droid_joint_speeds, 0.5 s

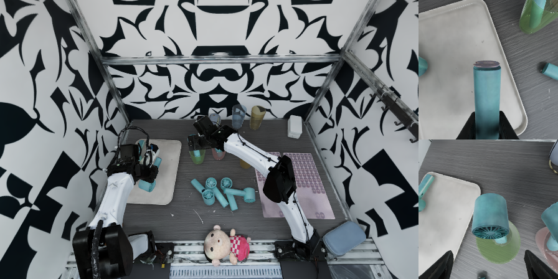R joints 47 133 128 -47 6 28, 432 110 168, 50 38 -78, 33 -91 -24, 78. L joints 8 69 51 -43 15 27, 297 307 141, 49 -19 -85, -37 -93 -1, 22. Camera -119 66 887, 62 -1 -78, -1 -100 0

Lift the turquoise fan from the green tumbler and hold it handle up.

[0.00, 0.00, 0.00, -0.01, -0.01, -0.01, 0.13, 0.34, 0.50, 0.45, -0.32, -0.18, 0.07, 0.88]
